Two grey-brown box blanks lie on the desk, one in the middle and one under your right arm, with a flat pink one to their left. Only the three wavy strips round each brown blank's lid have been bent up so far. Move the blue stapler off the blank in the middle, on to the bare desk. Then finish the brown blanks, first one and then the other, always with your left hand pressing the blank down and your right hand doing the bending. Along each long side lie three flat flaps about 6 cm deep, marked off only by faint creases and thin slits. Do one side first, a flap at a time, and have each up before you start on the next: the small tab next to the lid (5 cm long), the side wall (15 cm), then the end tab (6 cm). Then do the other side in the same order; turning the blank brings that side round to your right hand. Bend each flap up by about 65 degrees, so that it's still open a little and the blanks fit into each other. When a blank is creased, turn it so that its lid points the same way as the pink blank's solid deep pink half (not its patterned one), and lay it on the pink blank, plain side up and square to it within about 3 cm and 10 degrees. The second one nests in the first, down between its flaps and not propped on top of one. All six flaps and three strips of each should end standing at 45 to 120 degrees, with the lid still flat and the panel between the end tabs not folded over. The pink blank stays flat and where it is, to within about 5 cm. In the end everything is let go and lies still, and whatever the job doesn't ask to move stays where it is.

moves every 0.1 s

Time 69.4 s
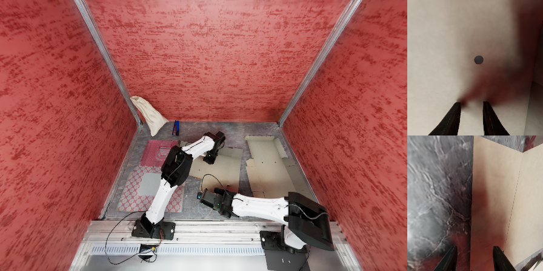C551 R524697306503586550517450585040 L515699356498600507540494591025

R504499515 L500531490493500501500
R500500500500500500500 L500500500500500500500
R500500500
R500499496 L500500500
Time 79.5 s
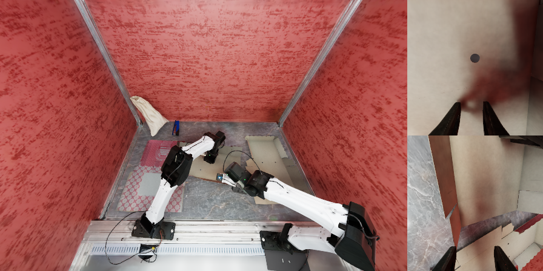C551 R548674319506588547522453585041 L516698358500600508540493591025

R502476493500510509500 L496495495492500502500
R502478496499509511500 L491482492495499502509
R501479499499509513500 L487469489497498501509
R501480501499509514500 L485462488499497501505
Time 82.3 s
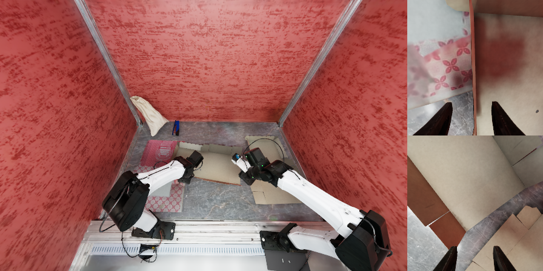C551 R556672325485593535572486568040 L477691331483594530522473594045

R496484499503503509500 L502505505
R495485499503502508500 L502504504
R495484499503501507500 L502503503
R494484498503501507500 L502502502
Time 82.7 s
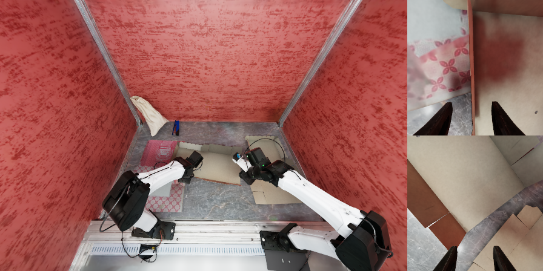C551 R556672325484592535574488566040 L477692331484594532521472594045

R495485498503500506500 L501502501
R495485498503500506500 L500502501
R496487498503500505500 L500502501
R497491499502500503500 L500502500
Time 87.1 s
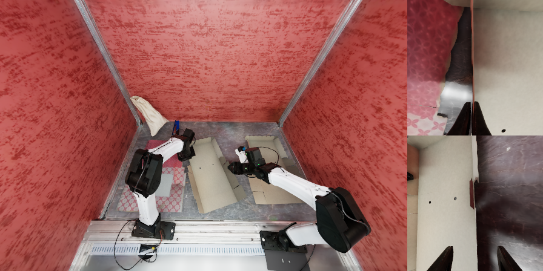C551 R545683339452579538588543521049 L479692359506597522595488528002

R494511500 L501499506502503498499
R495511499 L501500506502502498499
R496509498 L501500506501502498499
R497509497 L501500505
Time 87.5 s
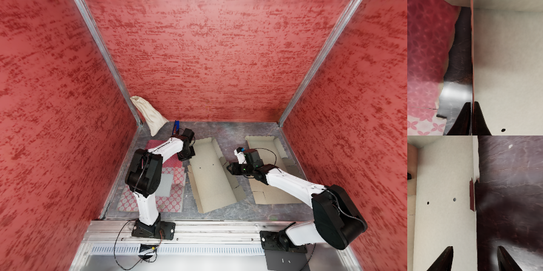C551 R544686339452579539588543521049 L479692360508597522596486526002

R496510497 L501500504
R496510497 L501499503
R497509497 L500499502
R499506497
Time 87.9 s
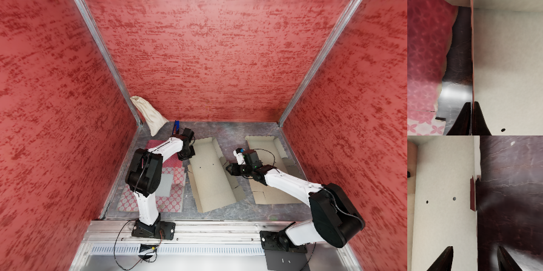C551 R543687339452578540588543521049 L480692361509597522596485525002

R499504497
R499504497
R499505496
R500504497
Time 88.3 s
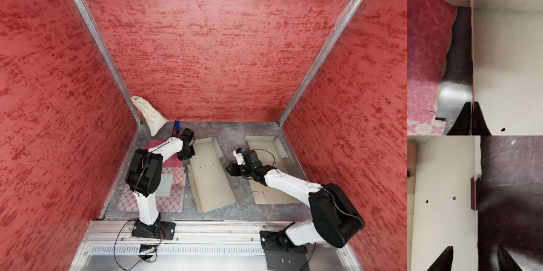C551 R542688338452578539588543521049 L480692361509597522596485525002

R500503498
hold
hold
hold
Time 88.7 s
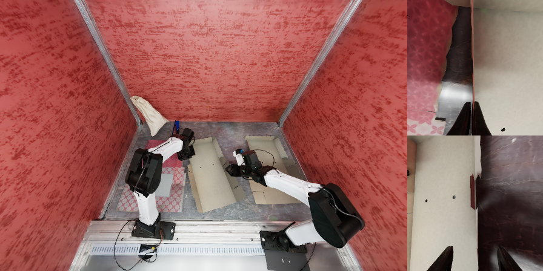C551 R542688338452578539588543521049 L480692361509597522596485525002

R501501501500499500474
R503500502500498500474
R503500502500498500462
R502499502501498500475
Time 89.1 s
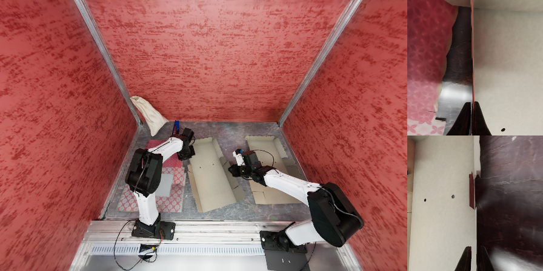C551 R542689338452579539588542522005 L480692361509597523596485525002

R501498502501498500492
R501498502
R501498502
R501498502
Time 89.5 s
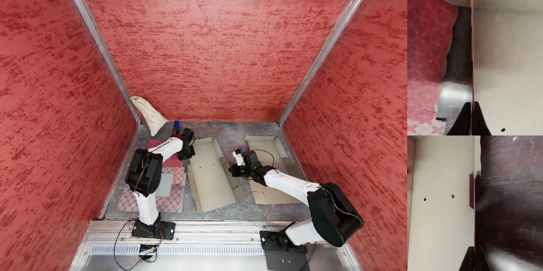C551 R542689338452579539588542523001 L480692361509597523596485525002

R500494501 L499497500
R498491501 L498494500
R490481499500501500499 L491485500500501501499
R482471498 L484477501501502501499
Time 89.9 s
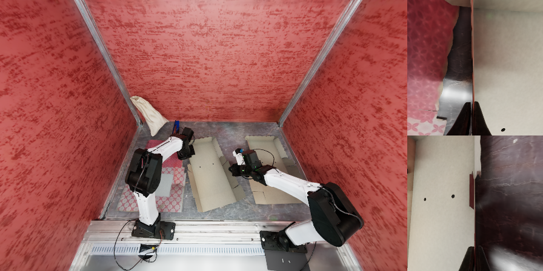C551 R542688339452579539588542523001 L479691361509597522596485525002

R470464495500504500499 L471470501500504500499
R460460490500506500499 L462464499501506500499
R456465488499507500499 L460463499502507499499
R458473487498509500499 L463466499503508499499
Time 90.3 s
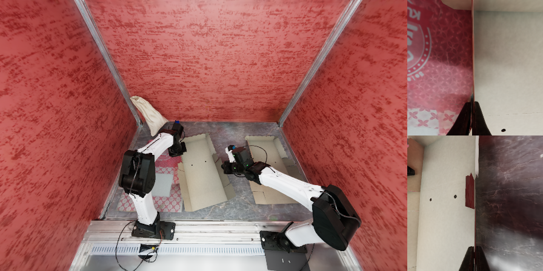C551 R529677337453578541588541522001 L465685363507598521596488524001

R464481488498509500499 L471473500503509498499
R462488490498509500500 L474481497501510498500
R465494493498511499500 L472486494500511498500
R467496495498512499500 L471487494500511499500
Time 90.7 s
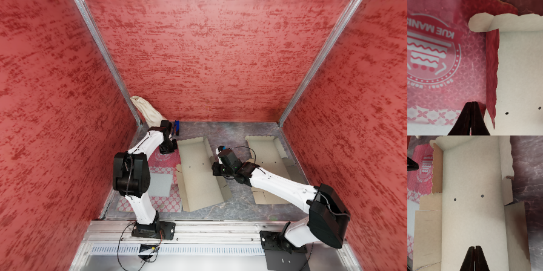C551 R514674333453578541588543519000 L453681364509597522597487520000

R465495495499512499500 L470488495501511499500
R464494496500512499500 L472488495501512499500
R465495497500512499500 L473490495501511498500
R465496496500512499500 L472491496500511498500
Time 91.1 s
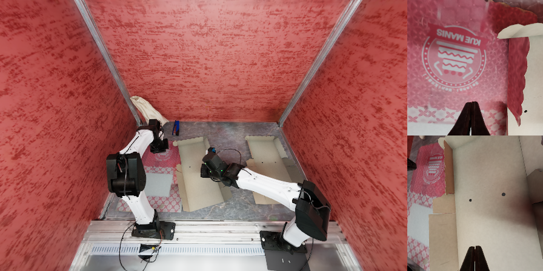C551 R502673331455578543589543515000 L443680364509597522598487516000

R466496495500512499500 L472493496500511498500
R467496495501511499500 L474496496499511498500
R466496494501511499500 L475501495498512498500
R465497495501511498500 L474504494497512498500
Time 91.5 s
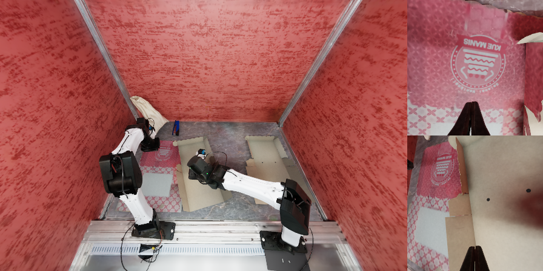C551 R489672329458578545590543509000 L431677365510597524599487510000

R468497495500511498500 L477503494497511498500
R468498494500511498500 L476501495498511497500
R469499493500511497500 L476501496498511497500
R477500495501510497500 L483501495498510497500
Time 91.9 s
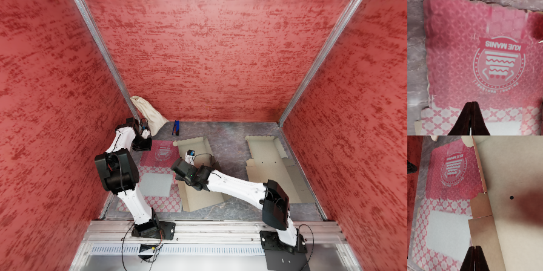C551 R472671327459578548590544504000 L418678366511597522599488504000

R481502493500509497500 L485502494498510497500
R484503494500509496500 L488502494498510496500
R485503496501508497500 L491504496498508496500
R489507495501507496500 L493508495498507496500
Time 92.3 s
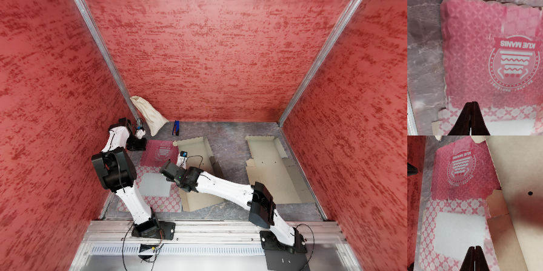C551 R464672326461578549590545500000 L411678366512597521599488499000

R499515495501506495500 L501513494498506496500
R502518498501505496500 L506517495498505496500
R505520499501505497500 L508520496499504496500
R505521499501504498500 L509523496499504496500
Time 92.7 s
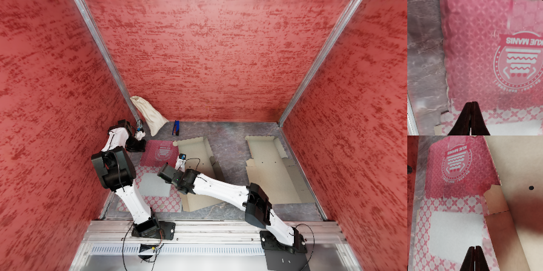C551 R463675325464579549590543498000 L409681365513597520599488497000

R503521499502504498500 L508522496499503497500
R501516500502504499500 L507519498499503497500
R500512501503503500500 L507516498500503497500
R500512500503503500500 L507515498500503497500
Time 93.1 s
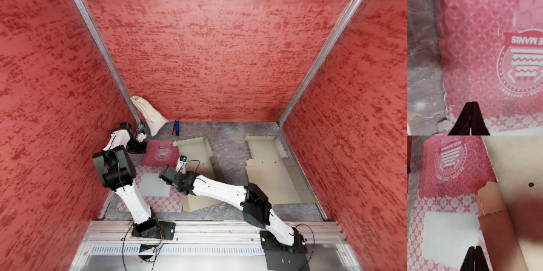C551 R464681325465580549591542497000 L410686365513597520599487497000

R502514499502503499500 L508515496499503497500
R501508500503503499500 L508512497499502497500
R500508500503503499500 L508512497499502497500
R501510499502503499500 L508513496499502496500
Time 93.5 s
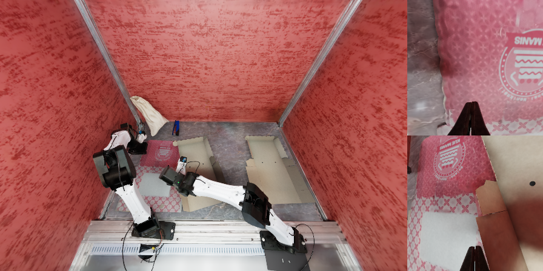C551 R464682325464579550591542497000 L409688366513597521599488496000

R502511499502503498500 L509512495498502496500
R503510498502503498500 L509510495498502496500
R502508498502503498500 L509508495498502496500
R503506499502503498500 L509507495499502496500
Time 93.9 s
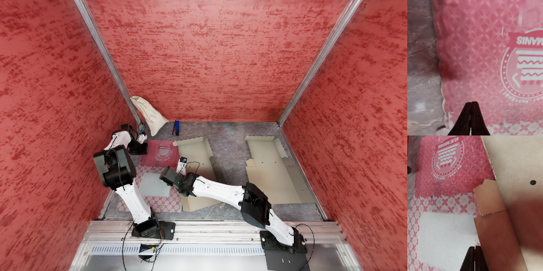C551 R464684325465579550591542497000 L409689366513597521599488496000

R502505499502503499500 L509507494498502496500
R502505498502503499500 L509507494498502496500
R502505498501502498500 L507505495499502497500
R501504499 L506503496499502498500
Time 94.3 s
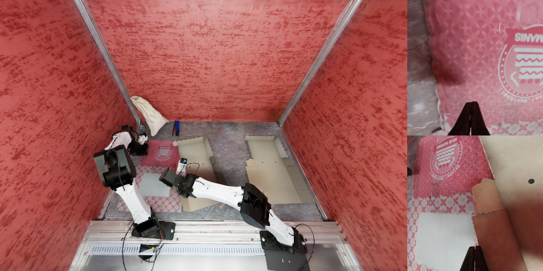C551 R464685325466579551591542496000 L411691365515597520599485496000

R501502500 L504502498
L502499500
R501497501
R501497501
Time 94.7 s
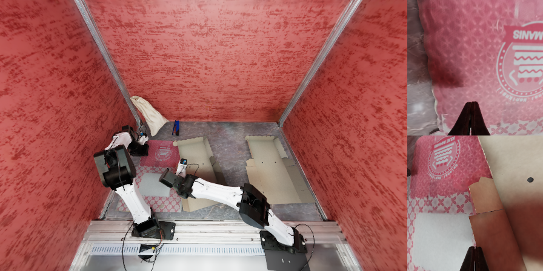C551 R464686325467579552591541496000 L411691364516597519599484495000

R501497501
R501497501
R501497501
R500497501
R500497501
